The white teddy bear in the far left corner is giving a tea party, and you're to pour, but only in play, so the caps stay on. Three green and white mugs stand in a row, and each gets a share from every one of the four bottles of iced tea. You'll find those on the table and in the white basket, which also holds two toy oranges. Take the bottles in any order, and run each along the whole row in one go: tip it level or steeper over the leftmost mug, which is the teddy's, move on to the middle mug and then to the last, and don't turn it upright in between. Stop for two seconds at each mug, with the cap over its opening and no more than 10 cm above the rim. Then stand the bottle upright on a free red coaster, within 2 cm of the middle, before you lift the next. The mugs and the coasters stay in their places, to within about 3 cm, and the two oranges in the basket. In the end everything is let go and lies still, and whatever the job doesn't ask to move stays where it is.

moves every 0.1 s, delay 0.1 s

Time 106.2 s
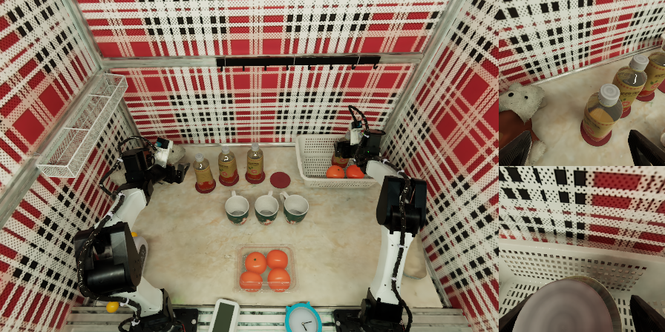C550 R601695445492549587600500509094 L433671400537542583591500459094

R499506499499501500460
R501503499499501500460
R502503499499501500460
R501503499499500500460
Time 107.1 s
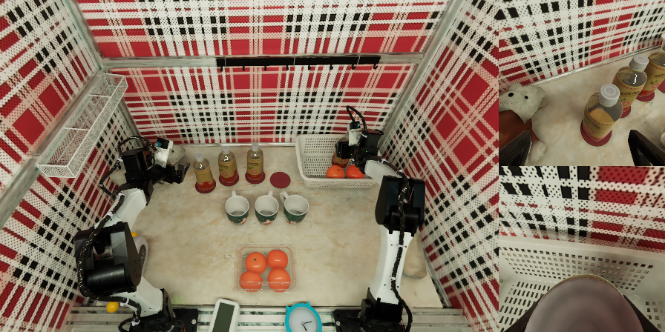C550 R600695444492551585600500509068 L433671400537542583591500459094

R501427506509500499490
R500412504512499499490
R499427501511499499490
R498412499511499499490
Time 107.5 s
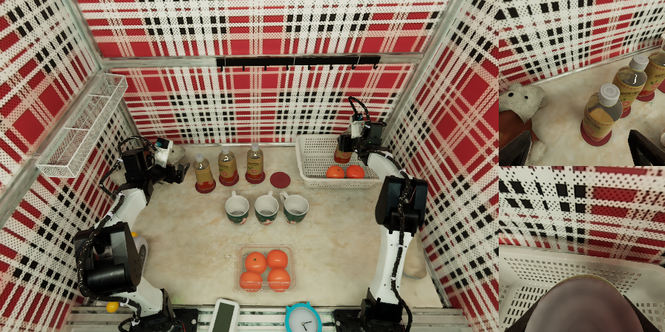C550 R601687446493553585600500508068 L433671400537542583591500459094

R498418499512499499490
R498423499513499498490
R494421495512497496490
R490415491510496494490
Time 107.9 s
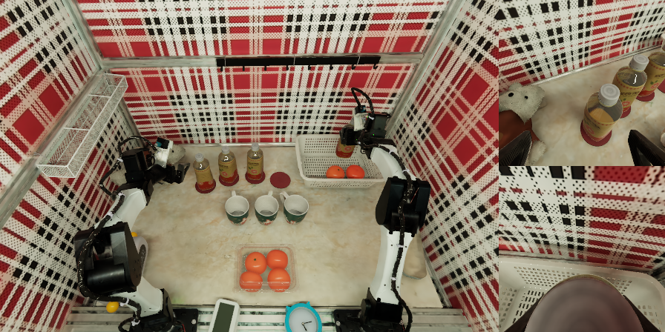C550 R601679446493553584600500507068 L433671400537542583591500459094

R490417493511496495490
R491425495513496495490
R485437490510495492490
R480440486507493488490
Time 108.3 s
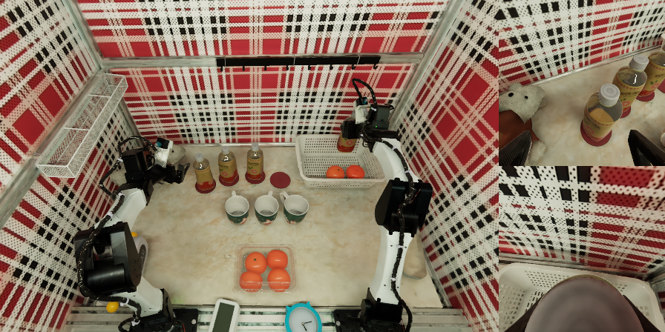C550 R599670446493553585600498509068 L433671400537542583591500459094

R470436482507489482490
R474433486510490485490
R471435483510489482490
R470439481510488480490
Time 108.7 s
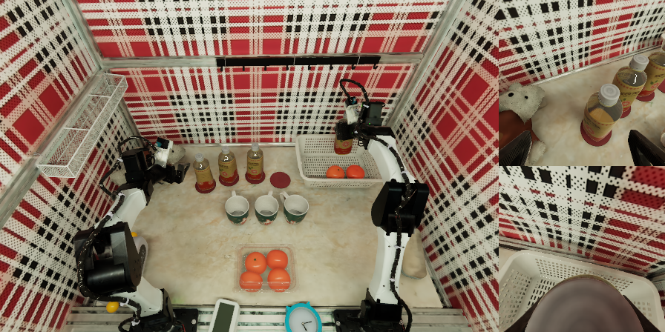C550 R590669442492559580597487519068 L433671400537542583591500459094

R467441478509487476490
R463444476509485475490
R461449475508485474490
R463456474507485474490
